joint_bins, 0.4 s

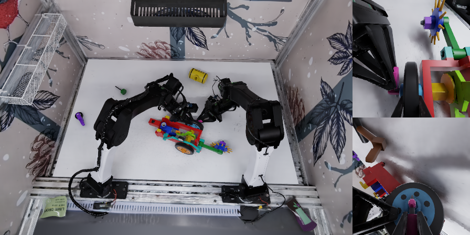R joints 12 118 82 -62 -47 22, 320 -111 66, -23 71 -66, -32 -70 -64, 14. L joints -35 126 96 -44 51 69, 305 -67 77, -30 -72 -62, -93 37 2, 16. Camera -100 -22 908, 45 3 -89, 4 -100 -1

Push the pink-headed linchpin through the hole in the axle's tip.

128 128 128 128 128 127 96 128 128 127 129 128 128 0
